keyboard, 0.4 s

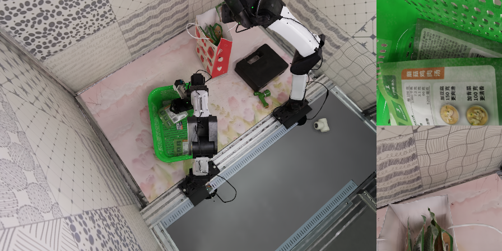R 162 644 703, -22 51 83, 97 0 26, 9. L -45 962 404, -55 83 10, 76 45 46, 74. Camera 1033, 1 95 31, 100 -1 0

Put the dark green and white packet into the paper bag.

R> a1 f33 w9 k7 q1 l2 x9 L> a7 f33 w9 i3 e1 j2
